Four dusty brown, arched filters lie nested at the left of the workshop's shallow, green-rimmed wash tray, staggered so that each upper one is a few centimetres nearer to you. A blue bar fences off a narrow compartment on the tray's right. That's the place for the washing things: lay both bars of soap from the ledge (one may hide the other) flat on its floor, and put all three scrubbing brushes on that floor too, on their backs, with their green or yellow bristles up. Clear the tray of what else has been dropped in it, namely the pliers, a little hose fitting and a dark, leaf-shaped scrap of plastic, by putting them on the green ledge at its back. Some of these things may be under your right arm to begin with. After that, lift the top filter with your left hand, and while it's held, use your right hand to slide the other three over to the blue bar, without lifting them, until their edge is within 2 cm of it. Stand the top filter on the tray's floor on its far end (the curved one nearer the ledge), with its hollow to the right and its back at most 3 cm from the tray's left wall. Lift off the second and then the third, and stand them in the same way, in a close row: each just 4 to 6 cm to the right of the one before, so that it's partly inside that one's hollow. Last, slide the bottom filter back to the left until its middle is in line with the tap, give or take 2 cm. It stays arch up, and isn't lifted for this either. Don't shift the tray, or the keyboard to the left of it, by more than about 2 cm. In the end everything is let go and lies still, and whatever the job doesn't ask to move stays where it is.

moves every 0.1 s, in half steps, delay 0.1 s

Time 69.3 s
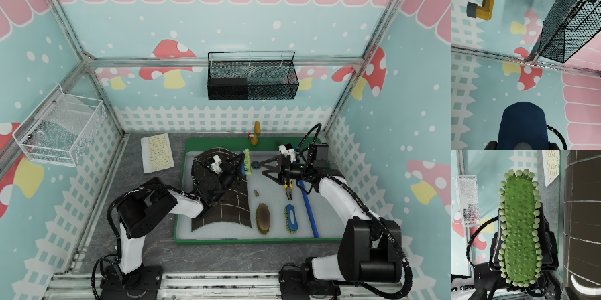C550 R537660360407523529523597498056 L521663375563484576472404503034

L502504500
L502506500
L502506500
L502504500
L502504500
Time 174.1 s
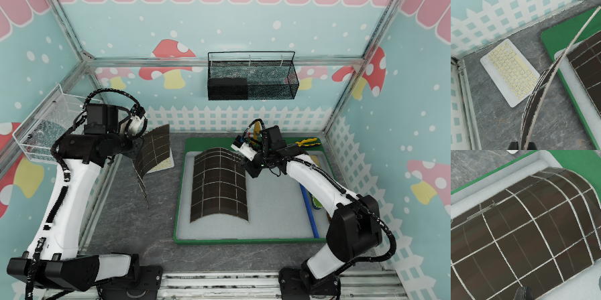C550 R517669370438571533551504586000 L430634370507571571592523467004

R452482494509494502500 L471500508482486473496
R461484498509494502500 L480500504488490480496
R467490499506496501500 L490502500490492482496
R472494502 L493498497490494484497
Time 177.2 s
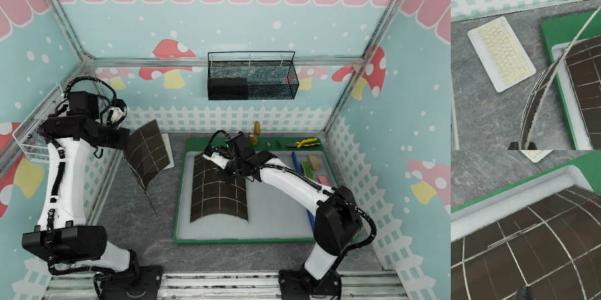C550 R495674366445575535546492589000 L420636374514579560598499479004

R466546530520520471500
R466550530521520467500
R469542529520518471500
R465548528520518469500
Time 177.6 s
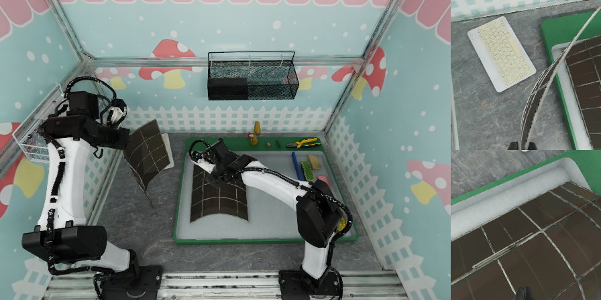C550 R486682369458579544548478585000 L420636374514579560598499479004

R467552528519520467500
R473544528518520469500
R473554518517520466500
R477560515516520462500
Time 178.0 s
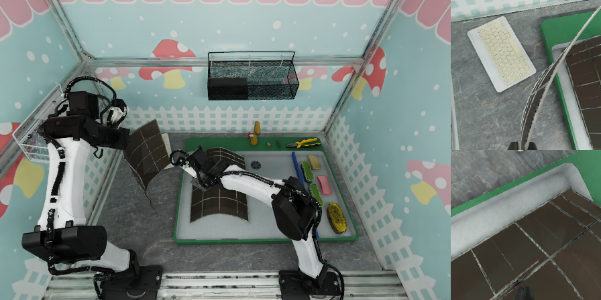C550 R477689372471579553548464580000 L420636374514579560598499479004

R483552518515520466500
R483560514515520464500
R486566513514520460500
R491554514513518466500
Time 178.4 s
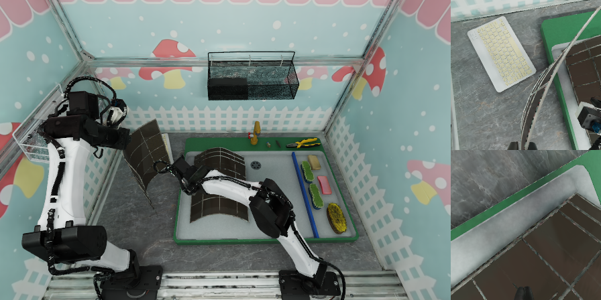C550 R468697374485578561548452574000 L420636374514579560598499479004

R497558507508514472500
R508556500505512476500
R505546505504510481500
R503542503505508485500
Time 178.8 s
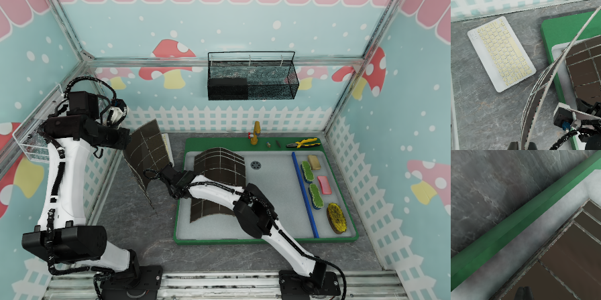C550 R463705375494576564546445570000 L420636374514579560598499479004

R506534501503506485500
R512532497501506487500
R514528499501506487500
R516530501502506489500
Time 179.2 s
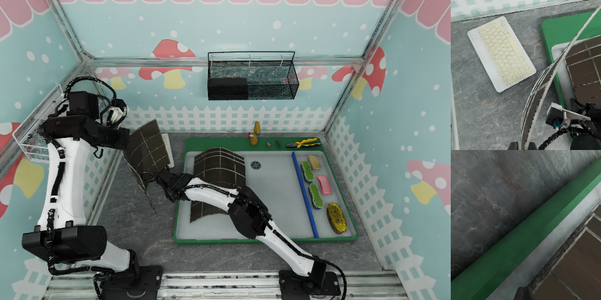C550 R461709375496576565546443569000 L420636374514579560598499479004

R515532501502504489500
R514534499502504489500
R512534499502504489500
R510532500502504491500
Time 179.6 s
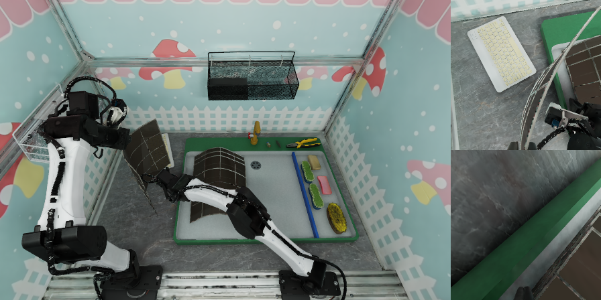C550 R461712375497576565546443569000 L420636374514579560598499479004

R510526500502504491500
R511516502503504493500
R511510502503504493500
R511510504503504493500
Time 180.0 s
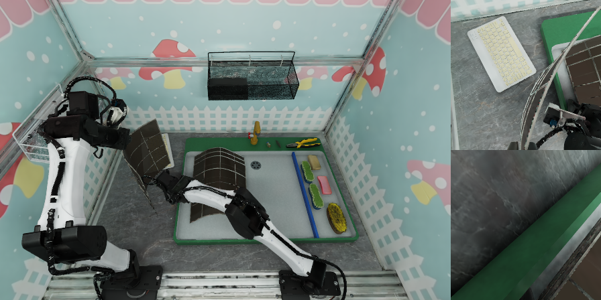C550 R461714375498577564545443569000 L420636374514579560598499479004

R511510504503504493500
R511512502503502493500
R510510500501502494500
R508508498
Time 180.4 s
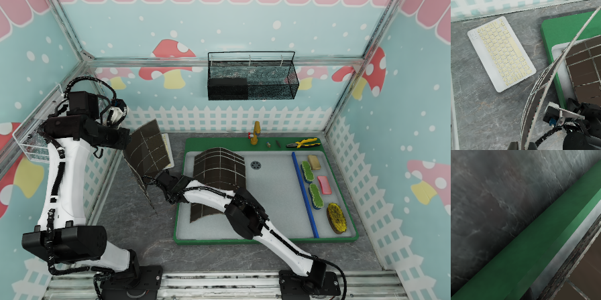C550 R461714376500575566545442567000 L420636374514579560598499479004

R507508496
R505504497
R503502497
R503504497
R502502498
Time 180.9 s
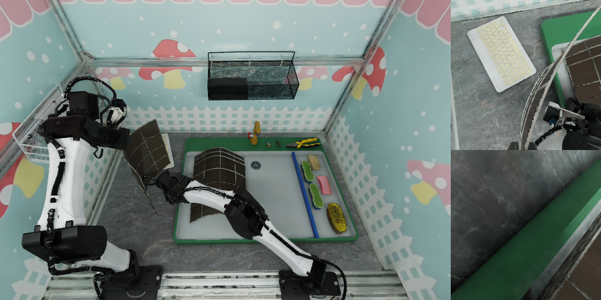C550 R462715376501575566545441567000 L420636374514579560598499479004

hold
hold
R518502498
R537502500498502498500
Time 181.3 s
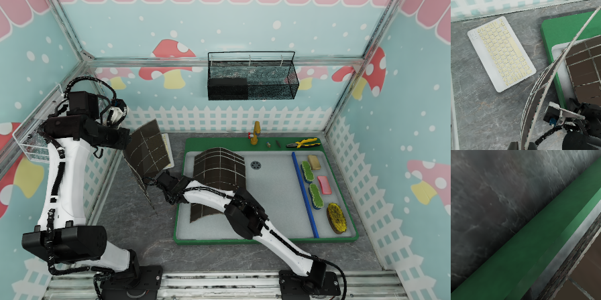C550 R462715375502575566544441567000 L420636374514579560598499479004

R560498501495504497500
R573498498490504494500
R593498504488506490500
R605498510487508488500
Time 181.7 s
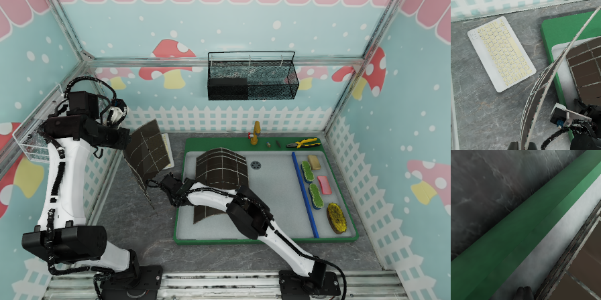C550 R468715374503574567545439566000 L420636374514579560598499479004

R611500513487508488500
R611500511488508490500
R608500507488504492500
R606500506490502494500
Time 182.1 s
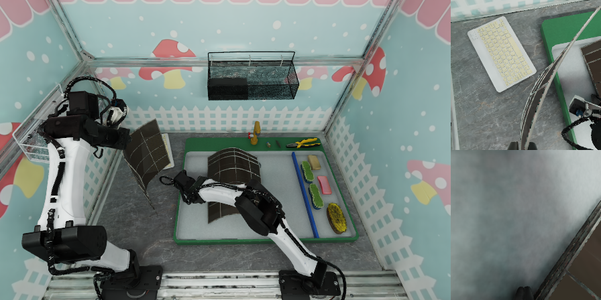C550 R483715375510576564545439565000 L420636374514579560598499479004

R577498504493500497500
R575498506494498499500
R577498506494496501500
R566498504494496501500
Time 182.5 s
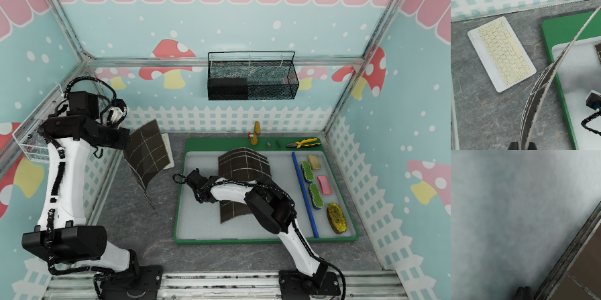C550 R495716375512577563545439565000 L420636374514579560598499479004

R577498508494498499500
R579498507494496499500
R564498502494496501500
R575498504494496499500
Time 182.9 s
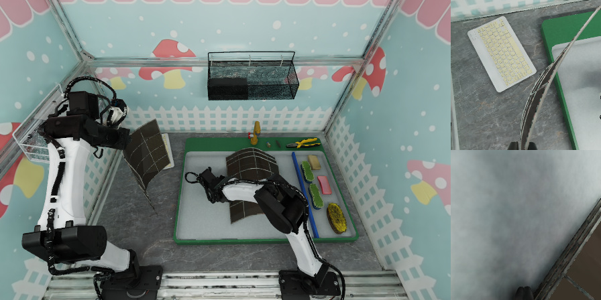C550 R506716375513577563545439565000 L420636374514579560598499479004

R579498505
R564498501496496501500
R570498501494496501500 L514500499
R568498504496496501500 L529500500
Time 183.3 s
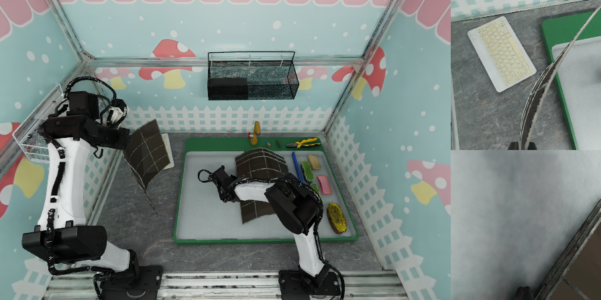C550 R517716376513577562545439565000 L420636374514579560598499479004

R559498499496496501500 L539498500
R549498500496496501500 L547494498
R527484500496494501500 L543492499
R516472499494494501500 L540492497
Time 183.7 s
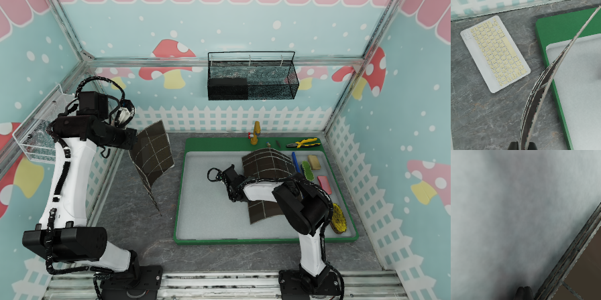C550 R524716376514577562545439565000 L426637374514580559597499478004

R508444498494496501500 L540490497502494498497
R500416498 L542490497502494498497
R494388501500496510500 L540488495504494499497
R492372502504498518500 L538488498504494499497
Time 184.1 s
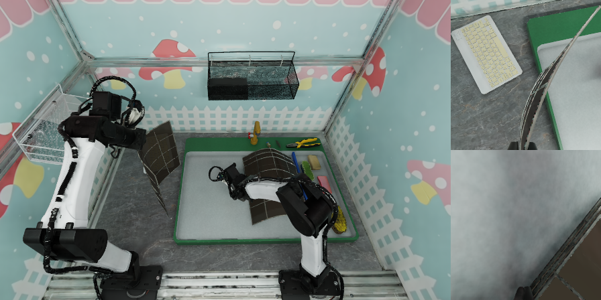C550 R526712375515579559543441568000 L433638374514580558597499478004

R494394501504498518500 L526488498504494499497
R501400496502498526500 L522488497504494499497
R508404492499498533500 L524488499
R510406490500498537500 L526490498
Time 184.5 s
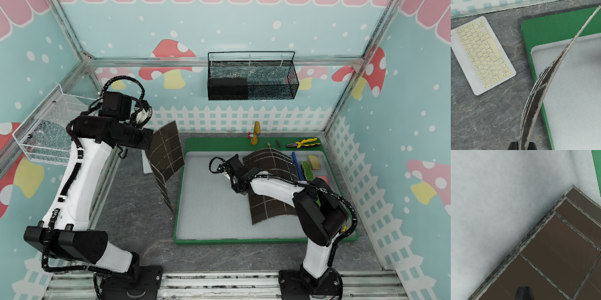C550 R525698375509579560547443568000 L438637374514580558598499479004

R520400488501502543500 L531488499
R529404481498502547500 L531490501
R530424479495502542500 L527490502
R540432475493502542500 L528490504
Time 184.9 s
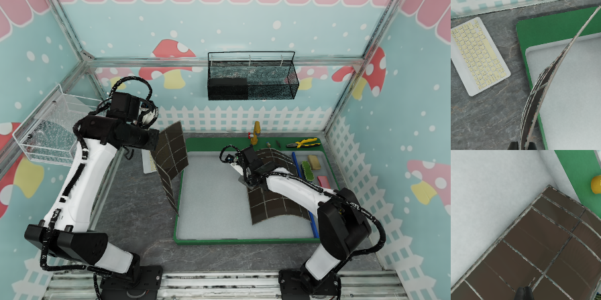C550 R531685374498579561558452565000 L443637373514580558598499478004

R541438471491502543500 L528488504
R539446471490502539500 L528488504
R541438471491502543500 L529484504
R538434467491500545500 L530482506505496497497
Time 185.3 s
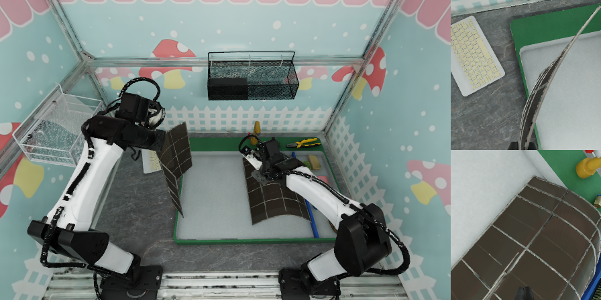C550 R541677372487581558570466563000 L447638373514581558598499478004

R534436470493500542500 L528482506505498497497
R534428470495500544500 L530484506
R532420470496498546500 L531484503
R527418476497498544500 L529482504
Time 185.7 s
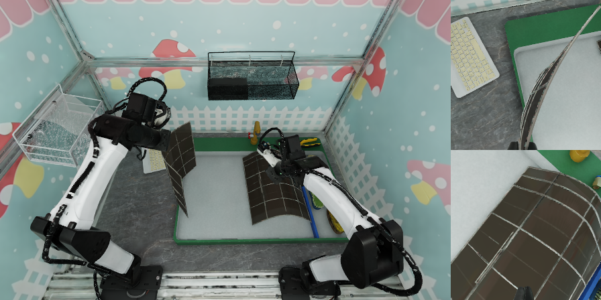C550 R550673369478582554578481560000 L451638374514581558598499478004

R529410475500498545500 L529484504506496499497
R529408471500496547500 L528484504504496499497
R525416472501496543500 L524486505504496499497
R526412470503496544500 L519492504504496499497
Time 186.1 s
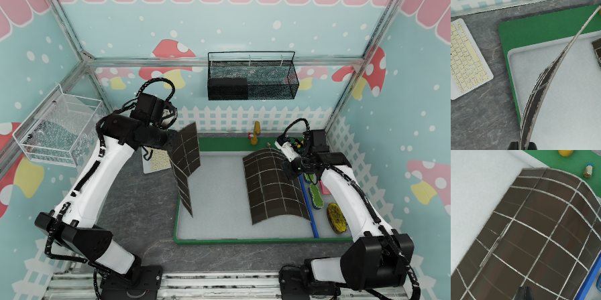C550 R559665367468579552584499554000 L456638374514580558597499478004

R525408466504494546500 L516500501
R521412467505492542500 L515502501
R526410468505494542500 L513512501
R519420467501492543500 L507516503
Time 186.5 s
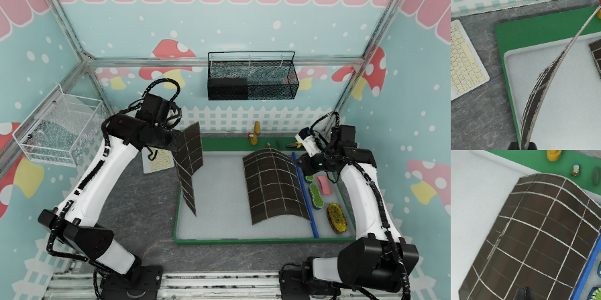C550 R569655364458573553586515548000 L459639374514580558598499478004

R518428469501492541500 L504514501
R505446476503490532500 L504500499505498497497
R494450475504488530500 L503490497507498496497
R495448477506490527500 L503486495509498496497
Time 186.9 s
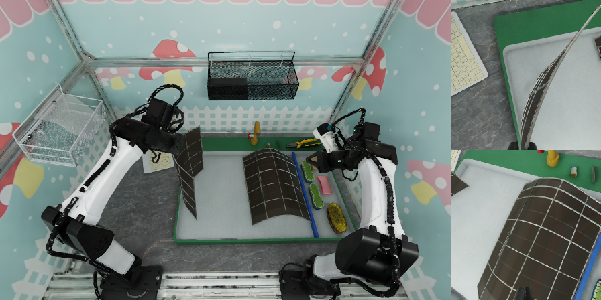C550 R575649362449569552585529545000 L459645375513582556598499479004

R500444482507492525500 L503488493509498496497
R502448483509494523500 L500488492508498498497
R497452484511492520500 L501484494508500498497
R495456485510492518500 L501482494508500498497
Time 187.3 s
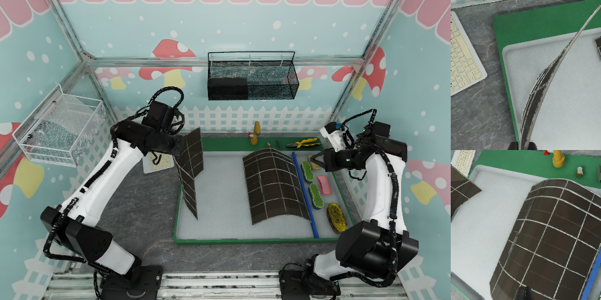C550 R578646360444565551582537543000 L459646375513581557598499479004

R495456489510494518500 L501486494508500498497
R495456489510494516500 L500486492508500498497
R498456490512496516500 L500486492508500498497
R494458491511494514500 L501482494508500498497
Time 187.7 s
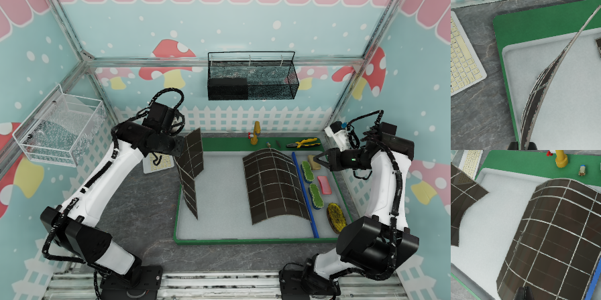C550 R580644359441563550580542542000 L459648375513581557598499479004

R490462492513494512500 L501480494508500498497
R487466495513494512500 L501478494508500498497
R487468495512494510500 L500478492506500499497
R487468497514496509500 L500480492506500499497
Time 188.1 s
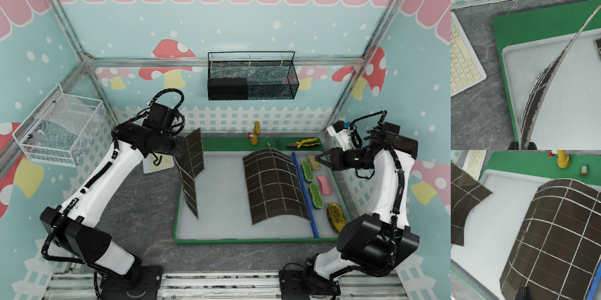C550 R580643359440562549579544542000 L459648375513581557598499479004

R489468496514496509500 L500480492506500499497
R489472498514496507500 L500480492
R491476496511496504500 L499486494
R491482496507498503500 L500494498
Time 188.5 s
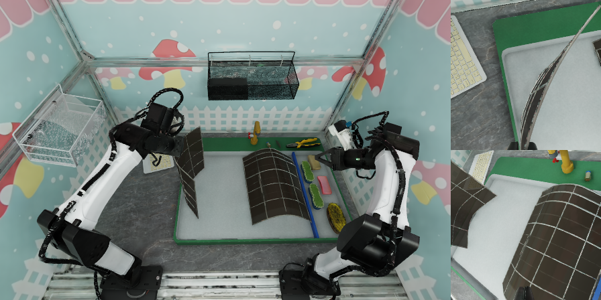C550 R579641359437559551578545545000 L459645374514580559598499479004

R495486495
R497492497
hold
hold
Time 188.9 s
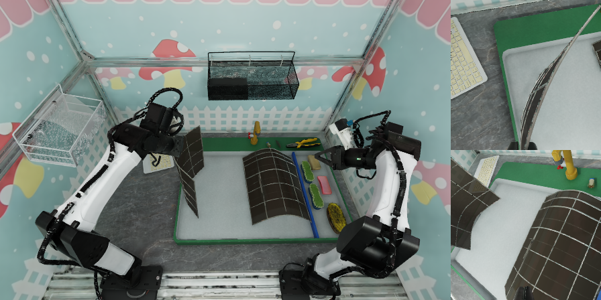C550 R578639358436557552577544547000 L459645374514579560598499479004

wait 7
L500508500498496500497
L500514500496494501497
L498520500496492501497
L496526501494490501497
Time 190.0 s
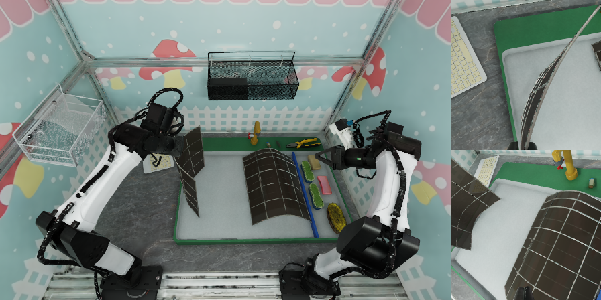C550 R578639358436557552577544547000 L460645374513579560598498480004

L496532499494488501497
L496534499494488501497
L498528500494492501497
L497516503498494500497
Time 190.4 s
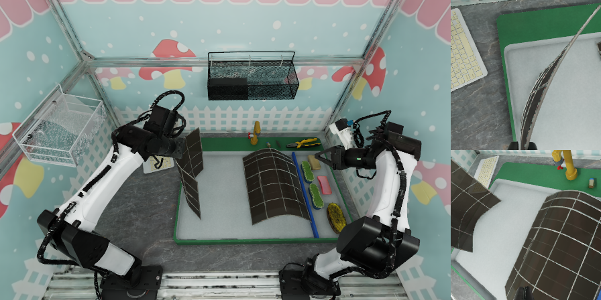C550 R578639358436557552577544546000 L459648373510581558599498485004

L497512505
L499512504
L498512502
L498512502
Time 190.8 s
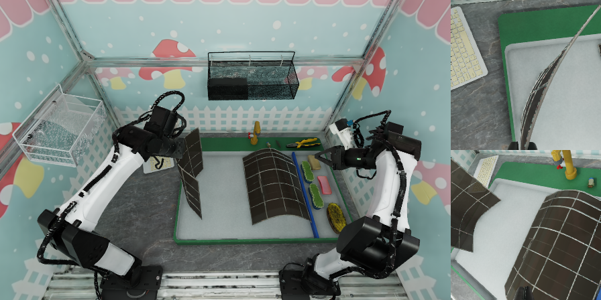C550 R579639358436557552577544546000 L459648374510580559599497487004

L498510500
L498506500
L500504502
hold
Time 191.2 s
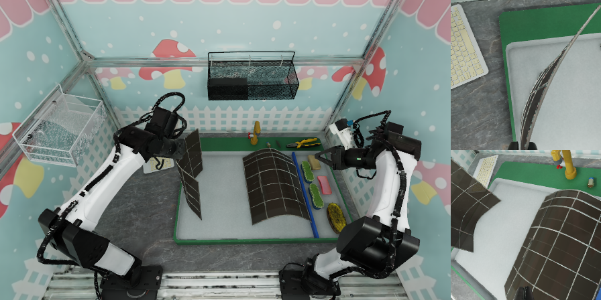C550 R579639358436557552577544546000 L459649374509581558599498487004

hold
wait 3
L500502500498500500523
L500502500498500500523
L500502500498500500516
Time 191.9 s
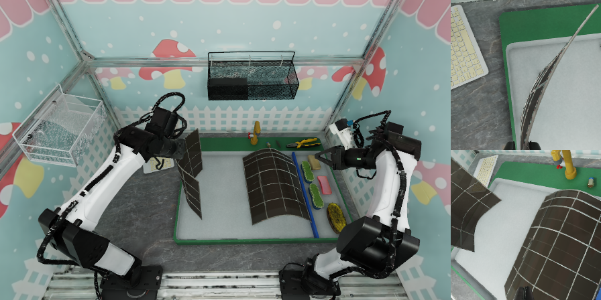C550 R579639358436557552577544546000 L459649374509581558599498487017

hold
hold
hold
L498470492
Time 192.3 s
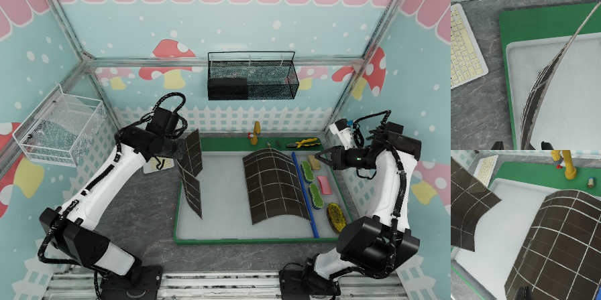C550 R579639358436557552577544546000 L459650374509581558599498487026

L497442486
L502420479502502502500
L504420471
L522454458505512511500
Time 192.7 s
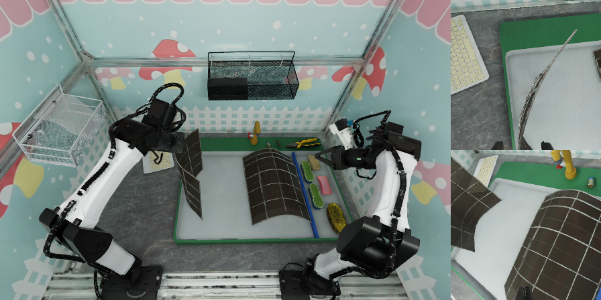C550 R579639358436557552577544546000 L460639374511579561599497487026

L539484455511518520500
L553504454516524527500
L558496457527526529500
L554480466536526525500
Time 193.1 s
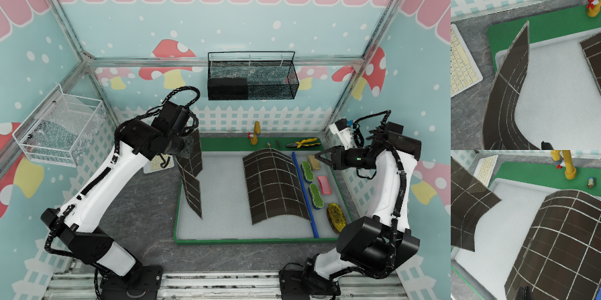C550 R579639358436557552577544546000 L471638366511577563596508473026

L555474470542526524500
L556476474544526523500
L557478477544526523500
L559482479544526523500
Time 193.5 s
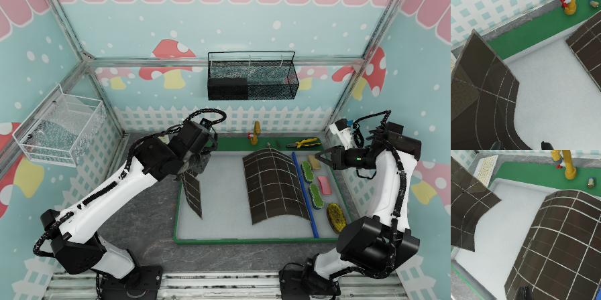C550 R579639358436557552577544546000 L482638360514569571589523461026

L559484479545526521500
L558486477545528521500
L558486477545528521500
L561484479545528519500
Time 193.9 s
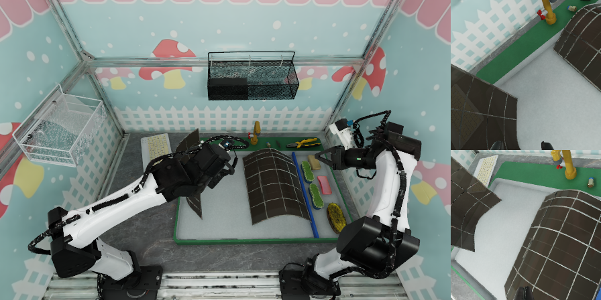C550 R579639358436557552577544546000 L494642354518558579576542451026

L563486478545528517500
L562492476545528517500
L564494474545528517500
L566496473543528517500
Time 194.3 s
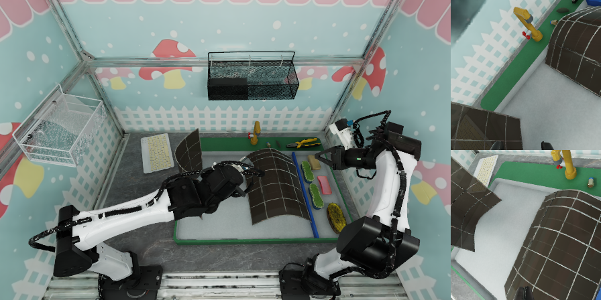C550 R579639358436557552577544546000 L505646349527547584561560448026

L568498475542530515500
L570506475543530517500
L574518474541530520500
L578522471541530520500
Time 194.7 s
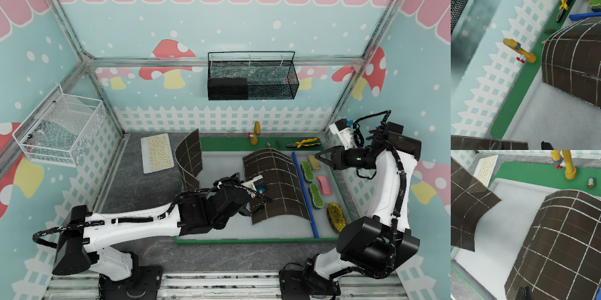C550 R579639358436557552577544546000 L515650343537535586545575451026

L580520470541530520500
L577518469541530518500
L577518467541532518500
L553504478531522510500
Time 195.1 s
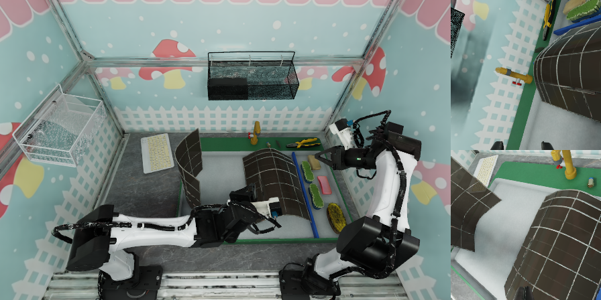C550 R579639358436557552577544546000 L528657338547526584526587459026

L554506476529524510500
L560510473531528510500
L550512475524524509500
L554528468526528515500
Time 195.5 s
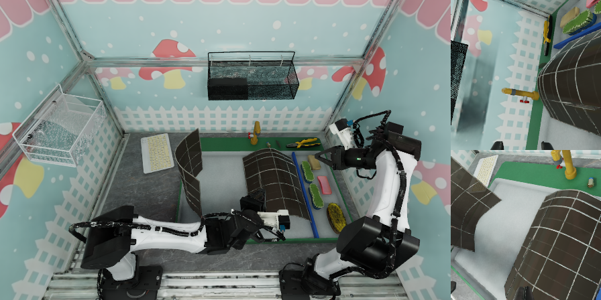C550 R579639358436557552577544546000 L537662334555518582513595470026

L562526464528530514500
L551516471523526509500
L552524468523528511500
L550516469524526509500
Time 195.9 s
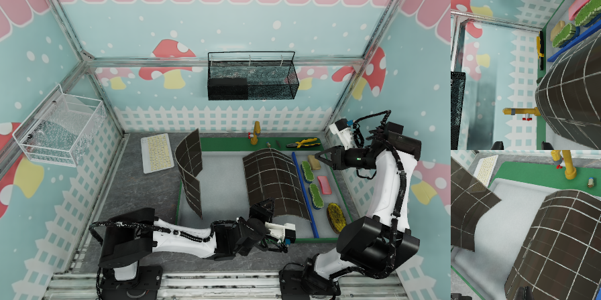C550 R579639358436557552577544546000 L543667331561516577503598478026

L552516468524526509500
L541510473518522506500
L536500476515520503500
L533490481514518499500
